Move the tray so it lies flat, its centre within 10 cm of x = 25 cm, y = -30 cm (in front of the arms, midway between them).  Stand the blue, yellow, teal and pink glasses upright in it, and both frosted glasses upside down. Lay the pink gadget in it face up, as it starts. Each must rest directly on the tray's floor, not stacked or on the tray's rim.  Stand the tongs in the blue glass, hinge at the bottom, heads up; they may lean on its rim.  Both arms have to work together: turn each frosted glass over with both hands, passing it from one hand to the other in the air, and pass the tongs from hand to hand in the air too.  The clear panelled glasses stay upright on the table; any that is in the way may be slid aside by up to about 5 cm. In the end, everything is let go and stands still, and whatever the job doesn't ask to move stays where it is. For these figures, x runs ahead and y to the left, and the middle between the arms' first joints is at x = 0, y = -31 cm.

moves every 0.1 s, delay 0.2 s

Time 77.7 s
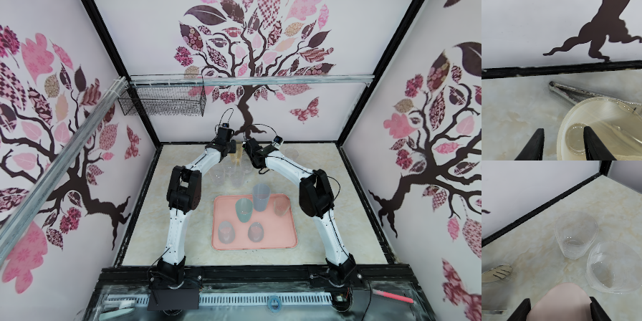C550 R540682407547557567580504440050 L479689439509561579600495493036

R512496421497482501500 L499511500498500501495
R509500422498483502500 L498511498497500501490
R508506421497484502500 L498511498497500501490
R507519421497486501500 L498511497497500502490
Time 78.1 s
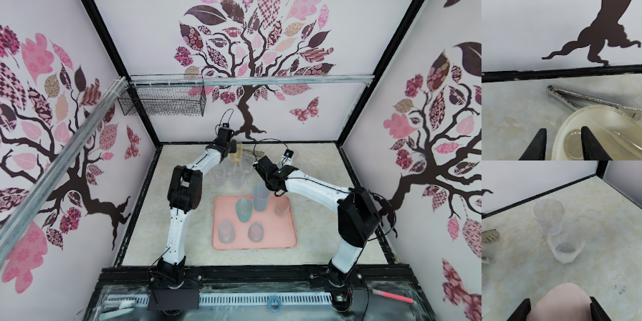C550 R547676378536558573589502455050 L479690440509559580600494493029

R507529421497488499500 L498511497497500502490
R500542421498488499500 L498511497497500502490
R494549422499488500500 L498511497496500502492
R483563436500486502500 L497512496496500502493
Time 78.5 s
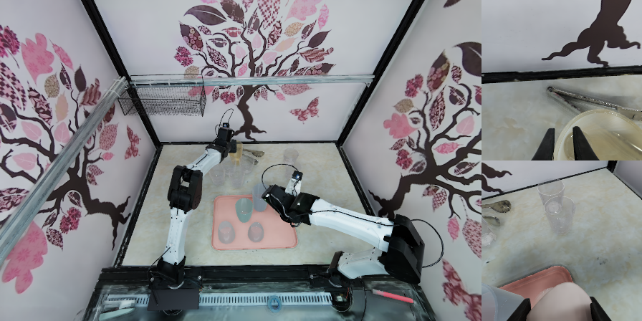C550 R546679351519558579596505473050 L479689440510559580600494493014

R477572450500485504500 L497512495496500502495
R482576475500487504500 L497511492493500503494
R485575492500487504500 L496510489491501503505
R494563501499492502500 L495498488491501503500
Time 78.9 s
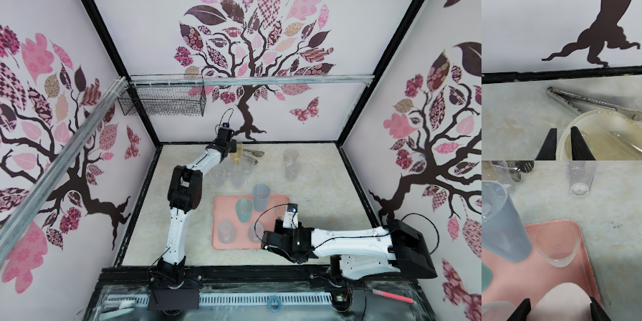C550 R540699331503559581600505493050 L479689440510559580600494493013

R498552502498496500500 L495486489492501503500
R499539501498498499500 L495475492494501502500
R504533499497499498500 L496464497498501501505
R503522498497499498500 L497461504503500499505
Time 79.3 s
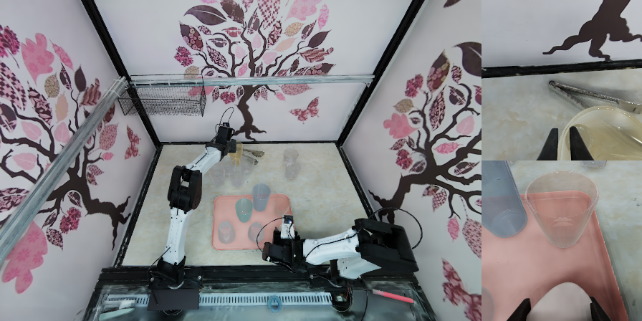C550 R540714332499557582600505498050 L479688438508565575600496493008

R500514498497499498500 L498464508506500498500
R500511498497499497500 L498474507505500498505
R500500500500500500500 L500500500500500500500
R500500500 L500500500500500500505
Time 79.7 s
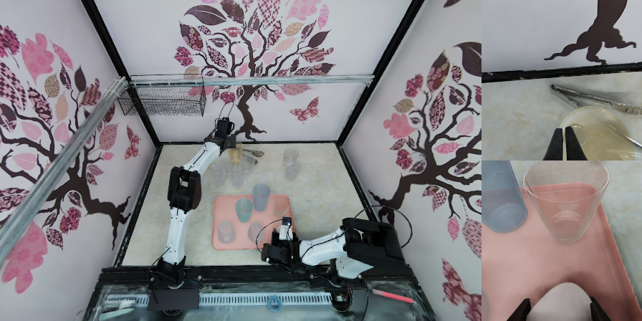C550 R539716332498557582600506498050 L479681439508564576600496492002

R502501500 L500498500501500500505
R503504500 L500494500
R505506500499500497500 L500492500
R505506499499500497500 L500491500
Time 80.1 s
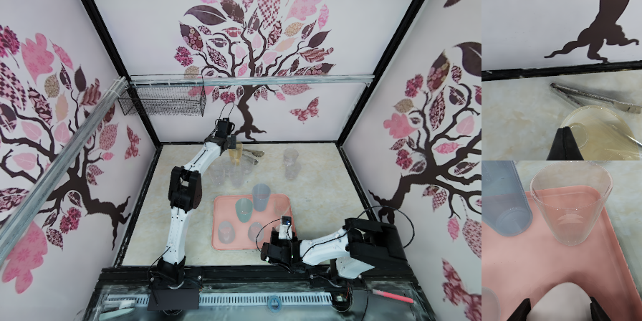C550 R538715332496557582600509498050 L479683439508566575600496493000

R505506499499500497500 L500490501
R505506499499500497500 L501489501
R505506499499500497500 L500489501
R506500499497500494500 L498493499500498499514
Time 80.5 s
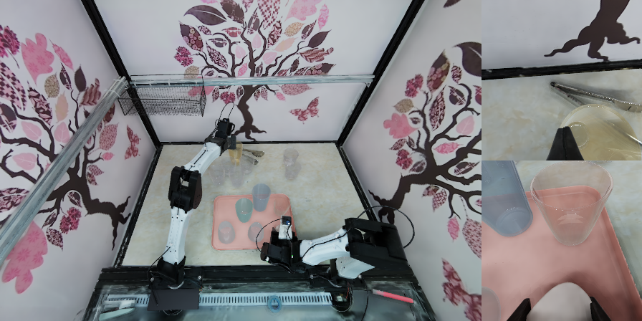C550 R538715332496557582600509498050 L479684438508566575600497493000

R506493499495500492500 L497496497498497499508
R504494499496500494500 L495497495495495499515
R500497499497499499500 L493498493493492500509
R503510499497499500500 L494498495493491499522
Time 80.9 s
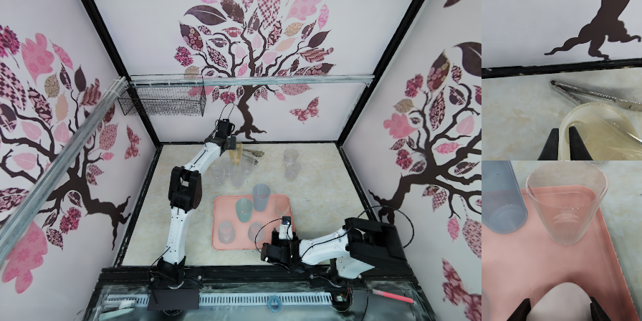C550 R539713332500558582600503498050 L478685437507568573600497493012

R504520499497499500500 L494505495492491499516
R505523499497499499500 L496518496490494499510
R504522498497499499500 L499526497489497499500
R501515498497499500500 L501526500490498499500
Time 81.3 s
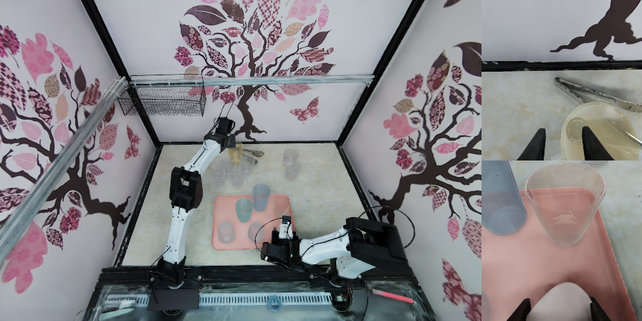C550 R541717332501558582600502498050 L477683437503571570600495500035

R500511498497499500500 L503524501491499499500
R500508497497499500500 L503515501494500498500
R501508497497498499500 L502508500496500498500
R501508497497498499500 L501501499
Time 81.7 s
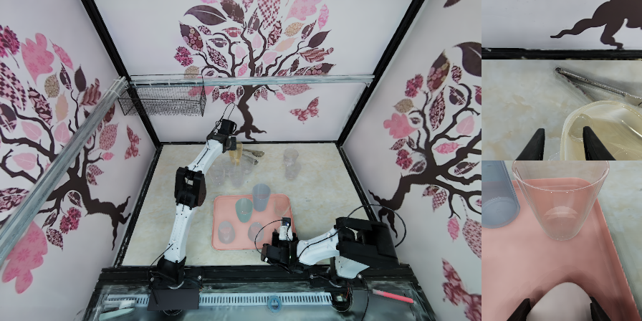C550 R541719332501558582600501498050 L478691438502576565600496501035

R502508497497499499500 L500497500500499499500
R502508497497499499500 L500498500500499499495
R502508497497499499500 L499500500499499499495
R502507497497499499500 L499499500499499499490
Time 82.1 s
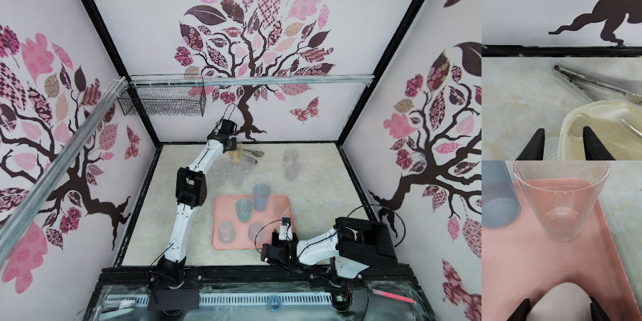C550 R540719332501557582600502498050 L478691438503577564600496501034

R502507496496499499500 L499499500499499499490
R502507496496498499500 L499498500499499499490
R502507496496498499500 L499498500500499499490
R502507496496498499500 L499500500499499499490
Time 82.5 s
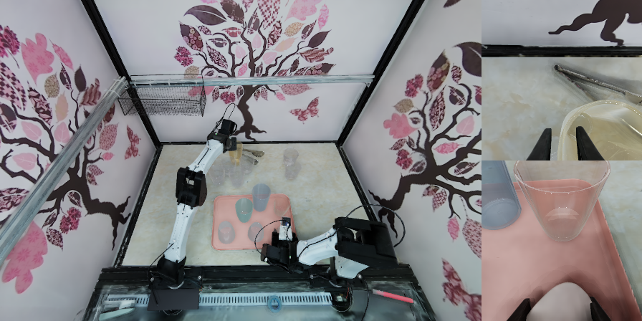C550 R540719332501557582600502497050 L478690438503577564600496501020

R502507496496499498500 L499502500499499499492
R502507496496499498500 L499502500499499499494
R502507496496499498500 L499502500500500500495
R503507496496499498500 L499502500500500500495
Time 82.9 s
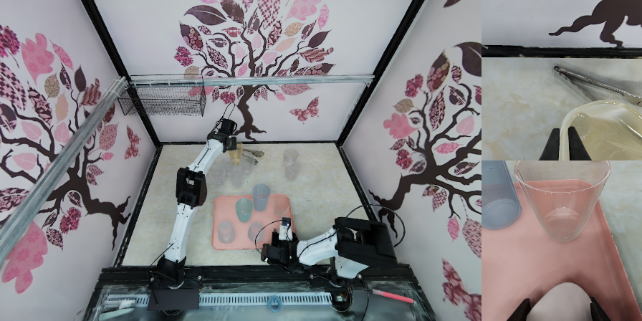C550 R540719333501557582600502498050 L478690438503577564600495501009

R502507496496499498500 L500502500500500500495
R502507496496499498500 L499502500500500500505
R502507496496499498500
R503507496496499498500
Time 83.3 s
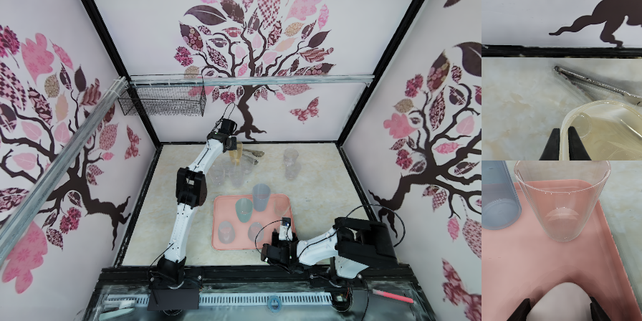C550 R540719333501557582600502498050 L478690438503577564600495501008

R503507496496499498500
R503507496496499498500
R502507496496499498500
R503507496496499498500 L500502499
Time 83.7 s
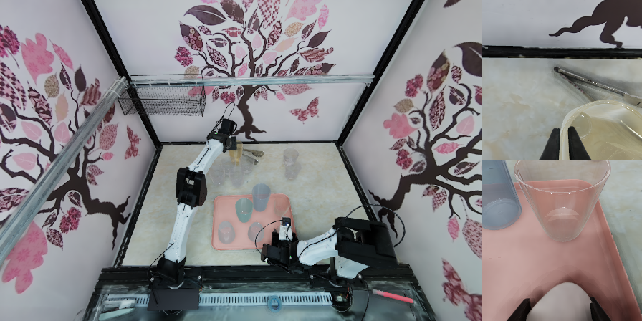C550 R540719333501557582600502498050 L478690438503576565600495502008

R503507496496499498500 L500502498
R503507496496499498500 L500502498
R503507496496499498500 L500499498
R503507496496499498500 L499497498
R505507495495499497516 L500488499501500500500
R508508495495499495516 L500478499503500500500
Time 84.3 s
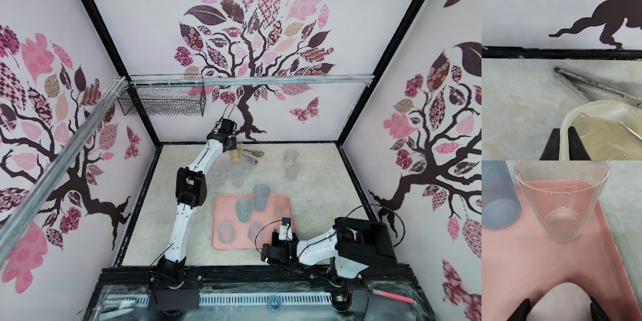C550 R540719333501557582600502498050 L478690438503576565600495502008

R506492497496499495511 L500470498505500499500
R501473500499500496500 L499461496506500499500
R497462501500500499500 L499456495507500499500
R491455503502500503500 L499450494508500499500
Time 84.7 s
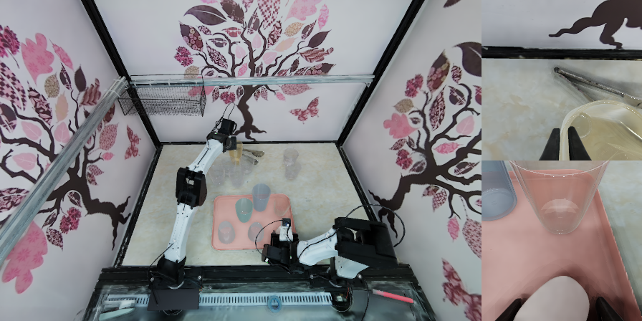C550 R542719331502561579600497499065 L478690438503576565600495502008

R497472502 L499446496509500498500
R503490501 L500442499511500497500
R504498501 L501446500510500497500
R502498501 L501450500510500498500
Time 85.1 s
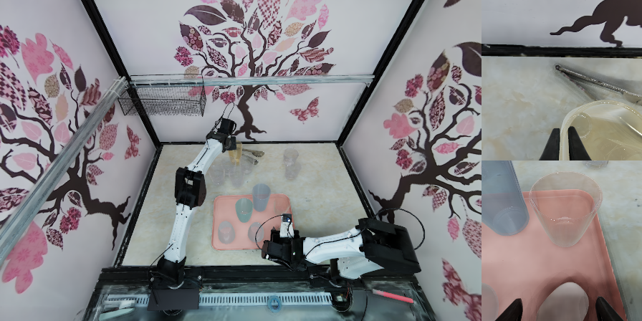C550 R540711331500561580600501499065 L478688437503576564600495502008

R502497501 L501454500509500498500
R501496501 L501454501509500498500
R501496501 L501454501509500498500
R501496501 L501454501509500498500
